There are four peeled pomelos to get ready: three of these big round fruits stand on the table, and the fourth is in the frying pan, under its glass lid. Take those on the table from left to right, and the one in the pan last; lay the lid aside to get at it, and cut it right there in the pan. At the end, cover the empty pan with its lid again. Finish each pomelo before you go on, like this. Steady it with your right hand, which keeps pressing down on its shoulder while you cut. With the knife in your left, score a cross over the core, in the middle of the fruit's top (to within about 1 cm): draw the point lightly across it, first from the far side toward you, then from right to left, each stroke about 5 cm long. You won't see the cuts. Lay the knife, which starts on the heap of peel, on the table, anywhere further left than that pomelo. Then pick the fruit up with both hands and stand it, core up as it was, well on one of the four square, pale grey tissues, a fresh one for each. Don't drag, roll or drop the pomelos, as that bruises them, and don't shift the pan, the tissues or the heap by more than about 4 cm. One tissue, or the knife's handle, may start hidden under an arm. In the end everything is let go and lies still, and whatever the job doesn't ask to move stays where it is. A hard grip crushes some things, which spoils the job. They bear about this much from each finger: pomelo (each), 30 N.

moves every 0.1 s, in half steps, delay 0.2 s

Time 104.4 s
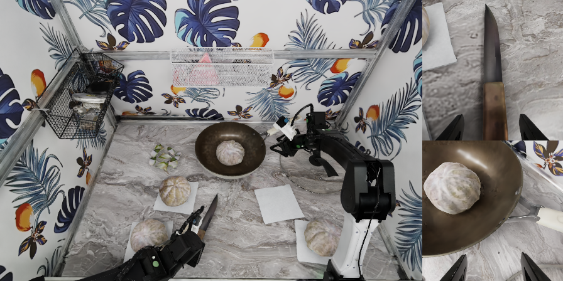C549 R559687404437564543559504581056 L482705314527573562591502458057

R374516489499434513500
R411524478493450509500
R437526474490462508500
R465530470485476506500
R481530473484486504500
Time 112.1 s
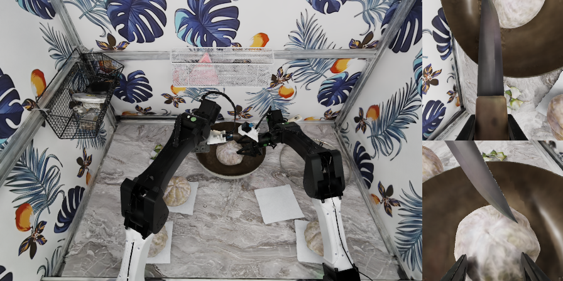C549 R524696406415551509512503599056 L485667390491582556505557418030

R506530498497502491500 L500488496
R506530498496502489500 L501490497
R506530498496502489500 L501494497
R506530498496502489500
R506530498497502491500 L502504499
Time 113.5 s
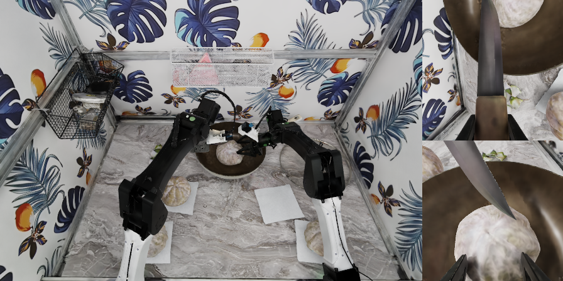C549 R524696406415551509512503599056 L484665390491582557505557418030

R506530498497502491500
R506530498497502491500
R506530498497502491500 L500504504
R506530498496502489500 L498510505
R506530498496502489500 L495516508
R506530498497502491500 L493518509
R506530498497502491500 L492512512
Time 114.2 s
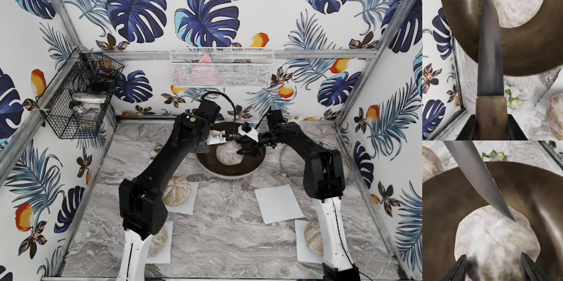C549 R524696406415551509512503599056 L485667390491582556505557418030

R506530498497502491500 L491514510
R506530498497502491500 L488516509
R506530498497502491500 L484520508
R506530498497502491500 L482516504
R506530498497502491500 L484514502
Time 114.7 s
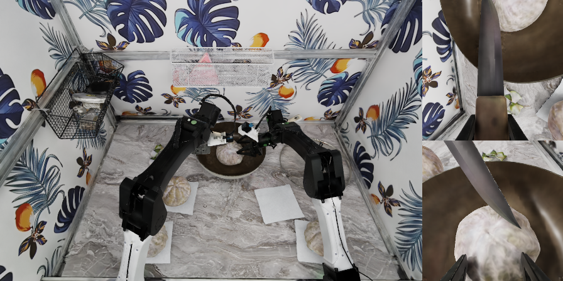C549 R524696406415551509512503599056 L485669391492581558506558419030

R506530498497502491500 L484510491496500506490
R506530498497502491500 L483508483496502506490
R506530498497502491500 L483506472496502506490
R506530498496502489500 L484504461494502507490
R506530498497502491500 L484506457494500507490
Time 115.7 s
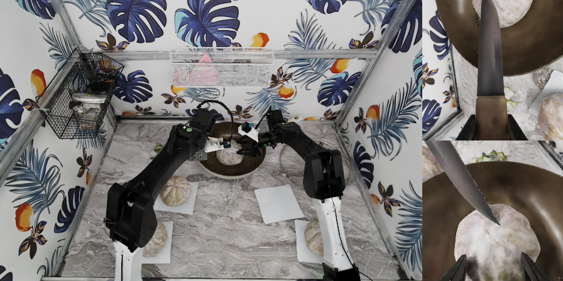C549 R524696406415551509512503599056 L483670384494581558506559419030

R506530498497502491500 L490498480496498508490
R506530498497502491500 L491482488496500508490
R506530498497502491500 L499466496496500508490
R506530498496502489500 L503450503498500505490
R506530498497502491500 L523468517
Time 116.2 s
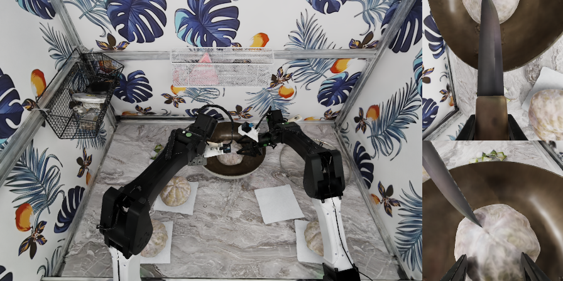C549 R524696406415551509512503599056 L483669380494582558506558419030

R506530498497502491500 L537506525493498509490
R506528498497502491500 L537542525487496511490
R506530498497502491500 L531552521485496512490
R506530498497502491500 L508540510487494511490
R506530498496502489500 L494524507493494509490
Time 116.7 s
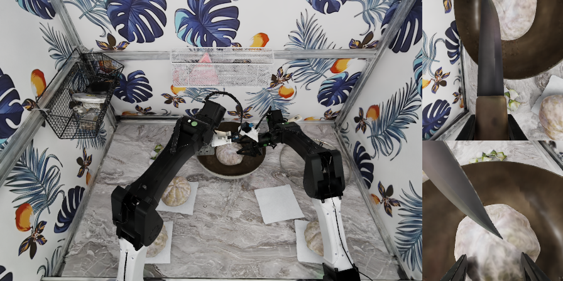C549 R524696406415551509512503599055 L491660384496580560505560420030

R506530498497502491500 L488518502495494508490
R506530498497502491500 L489520504496496508490
R506530498497502491500 L491518505496496508490
R506530498497502491500 L491518505496496508490
R506530498497502491500 L493518505496496508490
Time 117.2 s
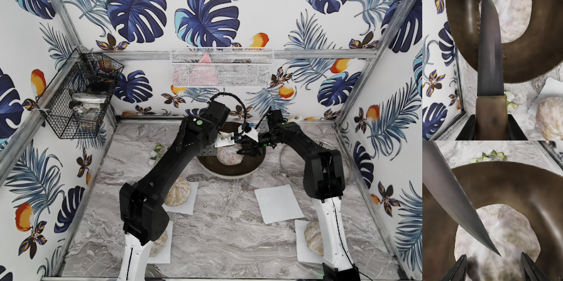C549 R524696406415551509512503599055 L492662384495581558505558419030

R506530498497502491500 L495516504498498505490
R506530498497502491500 L497512503
R506530498497502491500 L499504503
R506530498497502491500
R506530498497502491500
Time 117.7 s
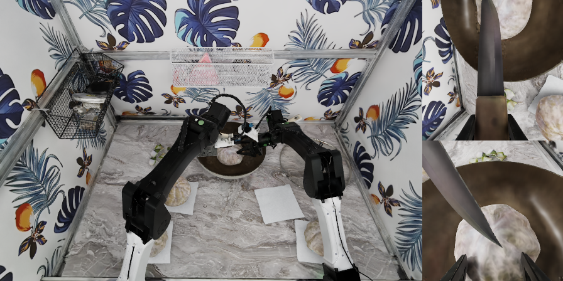C549 R524696406415551509512503599055 L491664385492582557505557418030

R506530498497502491500
R506530498497502491500 L498508501
R506530498497502491500 L498516501
R506530498497502491500 L498520501
R506530498497502491500 L498514501
R506530498497502491500 L498510501
R506530498497502491500 L497514499
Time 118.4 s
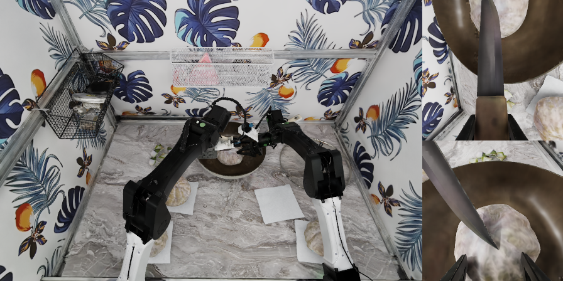C549 R524696406415551509512503599055 L491668385490582556504557418030

R506530498497502491500 L499518498
R506530498497502491500 L497522499
R506530498497502491500 L496516495
R506530498497502491500 L493508488494502502490
R506530498497502491500 L483502483492502503490
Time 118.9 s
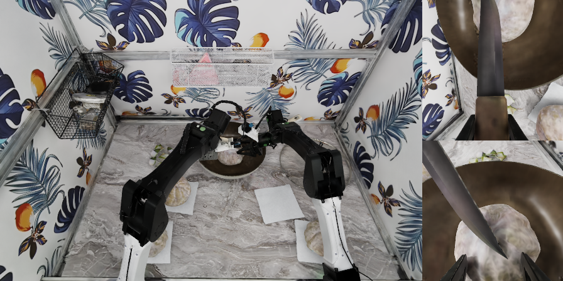C549 R524696406415551509512503599055 L492671386492580559506559420030

R506530498497502491500 L475500484492502503490
R506530498497502491500 L462500484492502503490
R506530498497502491500 L451498482492502503490
R506530498497502491500 L440498482493502505490
R506530498496502489500 L432494483494502507490
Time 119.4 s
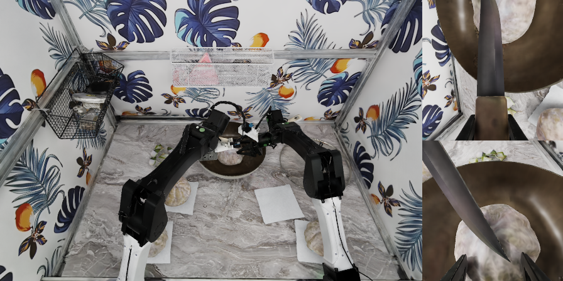C549 R524696406415551509512503599055 L492671387493580559507560420030

R506530498497502491500 L432496483494502507490
R506530498497502491500 L438498482494504507490
R506530498497502491500 L448500481494506507490
R506530498497502491500 L453500483496506506490
R506530498497502491500 L465480481495506504490
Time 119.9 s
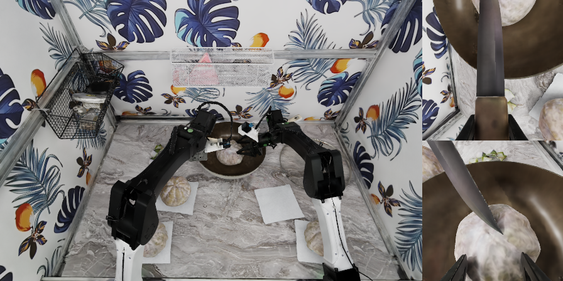C549 R524696406415551509512503599055 L482673387492581558508559419030

R506530498497502491500 L472460481497506503490
R506530498496502489500 L462436473496502501490
R506530498497502491500 L455414470499496498490
R506530498497502491500 L436434464505480483490
R506530498497502491500 L421458459512466468490
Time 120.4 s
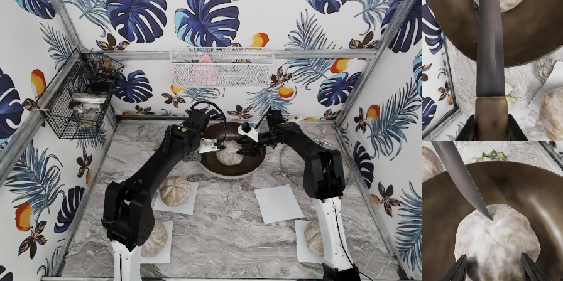C549 R524696406415551509512503599055 L477672386491583556507556418030

R506520498497502491500 L399500452515450454490
R506512498497502491500 L394528460519438442490
R504502500497502491500 L397540474525430435490
R504490500497502491500 L405538484532426431490
R503476503497502491500 L407530492538426429490
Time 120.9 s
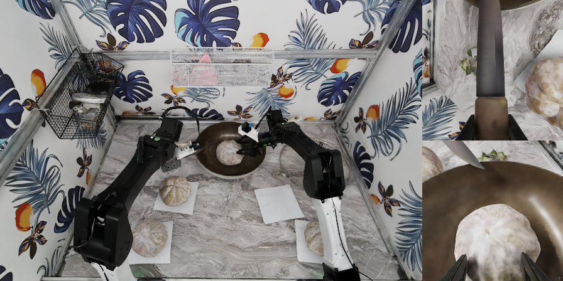C549 R524696406415551509512503599055 L455676375487584552539553425030

R505464502 L405528492538426429490
R503454503 L404526495540426430490
R501444502 L407526496540426430490
R498440501503496508500 L409526497540428434490
R498442501503496508500 L410524499540430436490
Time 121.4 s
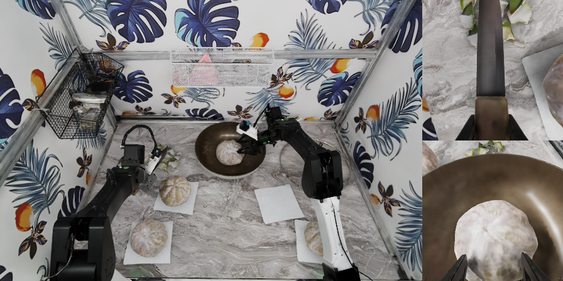C549 R525695406420559510515504599055 L429693366488583554587536465030

R497454499501496508500 L431524509538446448490
R497462499501496508500 L450528514535460457490
R497470497501496508500 L481524524528480471490
R497470499502496510500 L501522525521494482490
R496468500503496509500 L507502525517500489490
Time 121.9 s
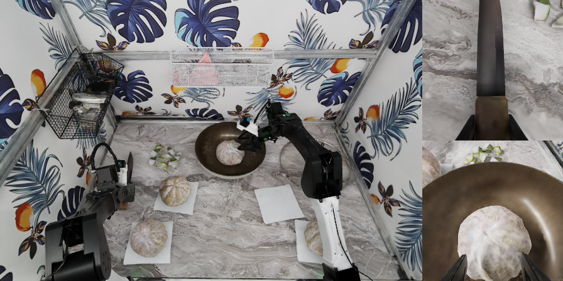C549 R525691407420559510515504599055 L411706360487580559599509510030

R496468500504496511500 L506488523517502494490
R496470500504496511500 L507482519515504494490
R496474500502496510500 L507486514511504496490
R496476500503498508500 L510490509509506497490
R497484499502498506500 L509492507507504495490
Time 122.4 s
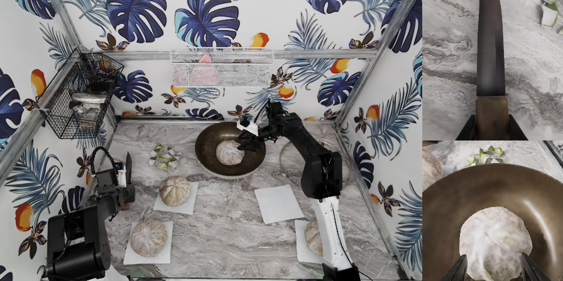C549 R525689407419558509514504599055 L410709362488577562599504514030

L507492506507504495490
L504492505506502498490
L501494504
L500496500
L498494501
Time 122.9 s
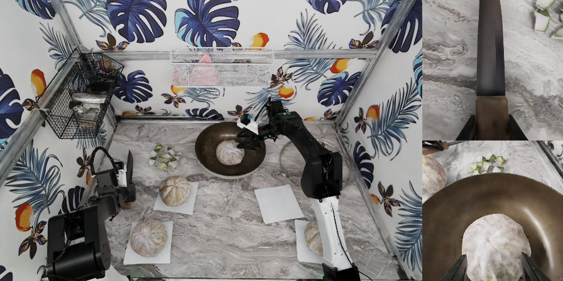C549 R524687406417556508512504599055 L411708363491575565599502512030

R501494502 L498496501
R501494502 L498496501
R501494502 L498496501
R501494502 L498496501
R501494502 L497496499
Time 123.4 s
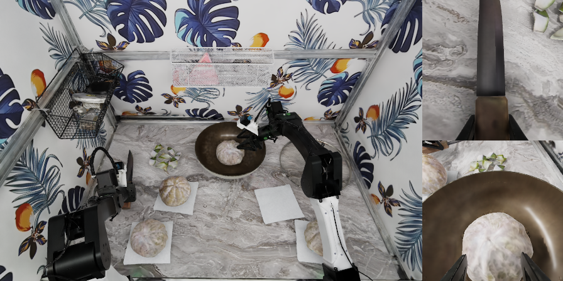C549 R524688406417556508512505599055 L412708363491575565599501512030

R500494500 L498496501
R501494502 L498496501
R501494502
R501494502 L500496500
R501494502 L500504500
R501494502 L500514500
R500494500 L500528500
R500494500 L499538498
R500494500 L499546498
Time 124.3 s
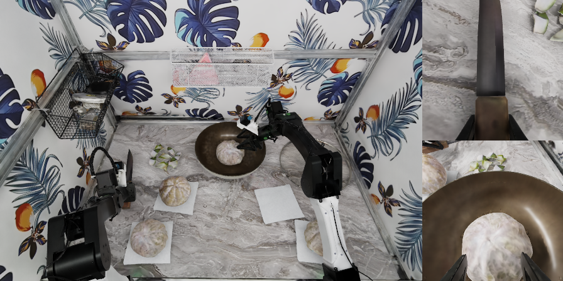C549 R524688406417556508512504599055 L411708363491574566599502512030

R501494502 L499548498
R501494502 L500538500
R500496500 L500526500
L500520500497500499527
L499520498496500500527
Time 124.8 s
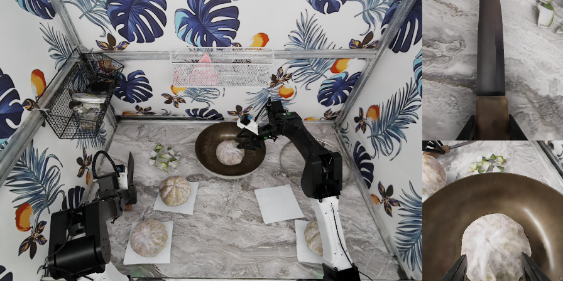C549 R524687407417555508512504599055 L411712363491574567599502512030

L500522496496500500523
R502504499 L502526493493500498500
R502504499 L502526493493500498500
R502504499 L503522490493500498500
R501504497 L502512493
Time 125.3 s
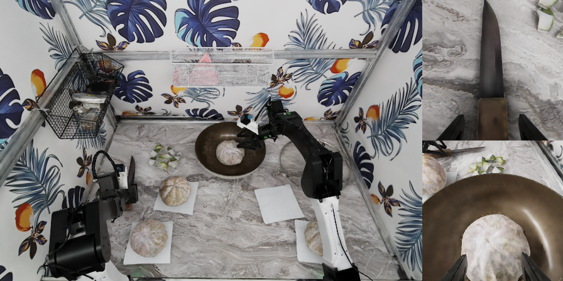C549 R524687407417555509512503599055 L411712364490573567599502512056

R501504497 L500506496
R499504498 L502486493
R499504498 L502468489
L511436490498504501500
L517402494503506501500
R504504500506496493500 L553398521506520500509
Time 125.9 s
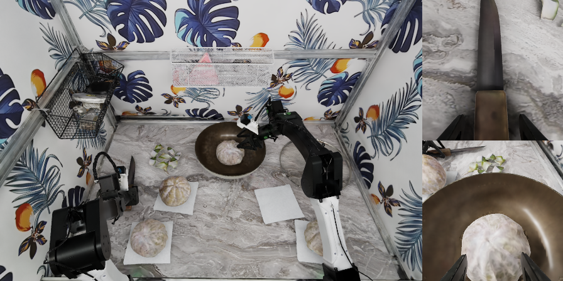C549 R524687407417556509513503599055 L412714362491576565599501512056

R507504502512494487500 L589410544506534500509
R516508503528486473516 L628434559504548499520
R523512504541478461516 L647444563504556499516
R532522505552472451526 L648450567504558499511
R533528503556468443518 L649456569504560499500
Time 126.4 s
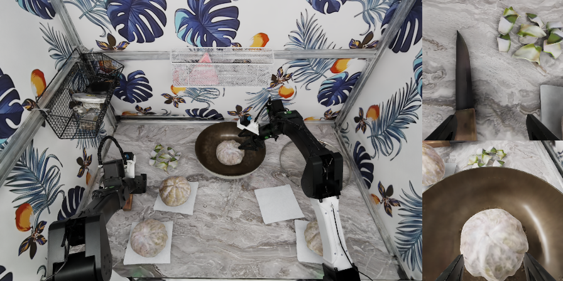C549 R526687406420560509511499599062 L422698368499572569600501501071

R529532504554468444514 L652460565502564499500
R524526506551470447505 L657460561502568499500
R513536525539478462500 L663468555502574499500
R505548543529484474500 L667478547500580500500
R499552549518490485500 L670494533494588502505
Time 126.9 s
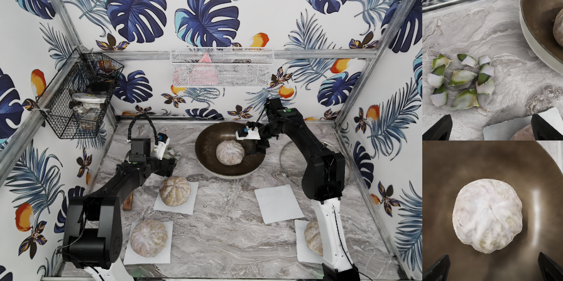C549 R531691406440578519486467593092 L453689386528569566592501460082

R494560547509494490500 L672506522491596503505
R493564528502496493500 L668516510489598504510
R495558510496498495500 L661526498487598505507
R497546503494498496500 L623542493486576503500
R494542502495498498500 L584554490485556501500
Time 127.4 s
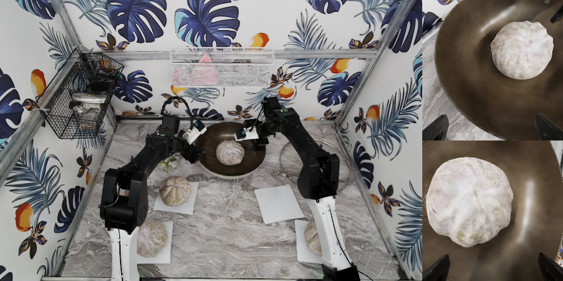C549 R532693413446580526479457588092 L486688400556570544559503419091

R495542504495498498500 L543554484484534502500
R495542504 L524542489487522500500
R495538504 L513520484491514499500
R496524501 L513502483494510496500
R496506501 L513492483496510495500
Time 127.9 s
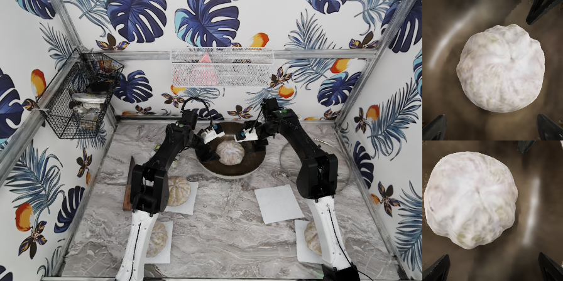C549 R532696413446581525478458588092 L500699405563574525536501407092

R498494501 L512490485496508495500
R499492503 L512490485498508494500
R501494502 L512492487498508494500
R500494500 L510494488497506497500
L507496491
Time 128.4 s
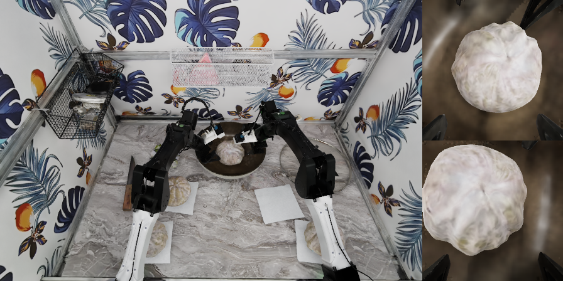C549 R531699413446581524477459588092 L500699404564574522534499406092

L503498497
L501504497
L499508498
L500506500
L498506501
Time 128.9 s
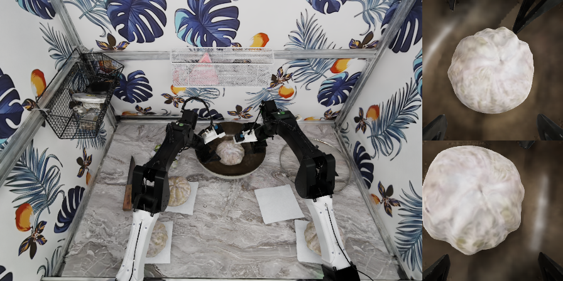C549 R531699414446581524477459588092 L501698403565573521532498405092

R499494503 L500504500
R499492503
R499492503
R499492503
R486522497 L515528505
R474552488 L529558510
R474556488 L529566510
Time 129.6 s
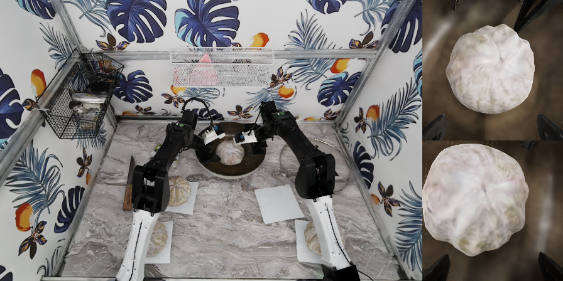C549 R531700413447581523477460589092 L501698403565573520532498405092

R482538498 L525568506
R493512509506504500500 L517540506
R491508499 L513514512
R471506490500498504500 L529492510507500495500
R451504478497494510500 L546478509512504491500
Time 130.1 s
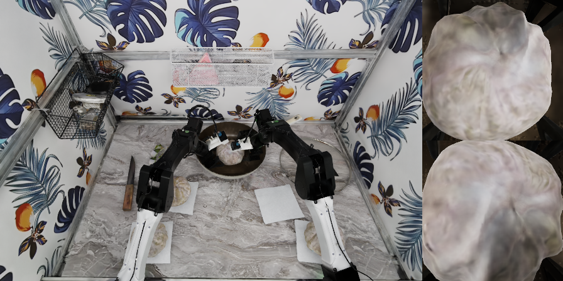C549 R528708411446581523476459588092 L505709403566573518530496405092

R442496477496490512496 L550464509515506488496
R435488475497488516500 L556454507516510486500
R435462469497488516495 L557414494517512483495
R434434460496488518500 L558374483521514482500
R432388442496488523495 L561328464522518479495
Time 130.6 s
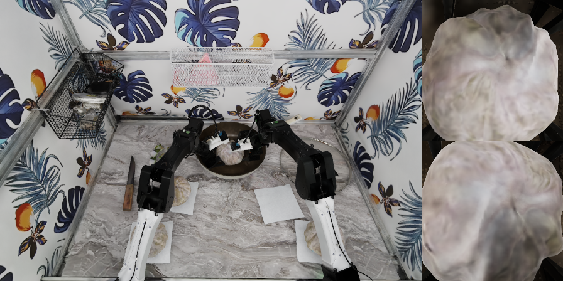C549 R528708411447581524477459588090 L506709404566573519532497405091

R428342422493486528500 L563282447523520475507
R429298413499482537500 L572234441529522470500
R429268411504480545500 L583200442539524462500
R450280399508480550500 L608218430544528458500
R470308385506480557500 L633246415545532454500
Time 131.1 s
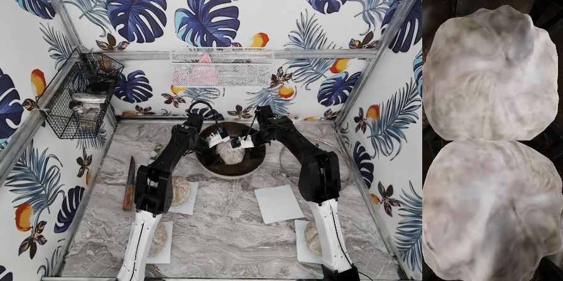C549 R528696405447582522478461589086 L505697398565574516531494405091

R498362362498480558500 L663296393540538453500
R511402357498478558500 L679328389540538451500
R515426356498478558500 L683350390540538451500
R515430356499476560500 L682352392541538449500
R517426362501478561500 L678342398544536445500
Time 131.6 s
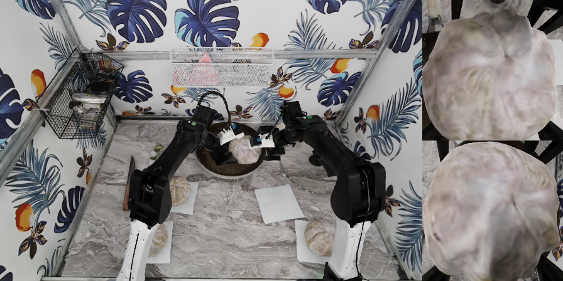C549 R543678387442577527487458590086 L519679382570571513522496403091

R517422362504478563500 L674334399546534445500
R515430373507482559500 L668336402548532444500
R516442381508486557500 L665340405545530443500
R496470408509486552495 L646370422544528445500
R481494432512486549495 L633396438542526446500
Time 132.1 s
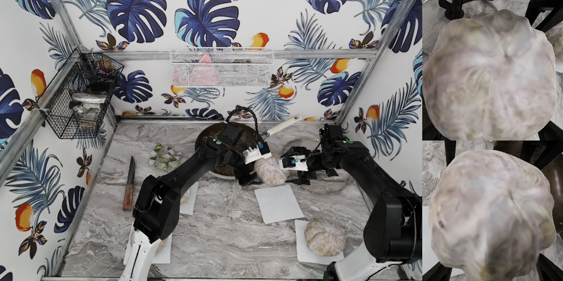C549 R564679364438573530497460591086 L541681362574567503509495401091

R459514458509482548495 L608418458539522449500
R446522475507482548507 L599426474539520449500
R441520485508482546500 L594422484541518449500
R441526490507482547500 L594424489540518447500
R444530487506484545500 L598430487538520448500
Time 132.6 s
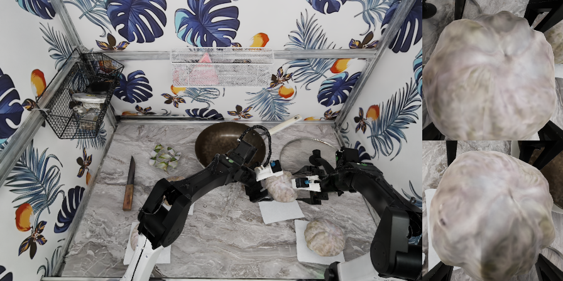C549 R572690354437571533502459591084 L549692353574567500505495400090

R445532484504484541500 L600432487536522448500
R446522481504484541500 L600426487536522448500
R444514480503484542500 L598418489536522448500
R441500479501484542500 L596406490536522448500
R441490479501484542500 L595396491537522450500
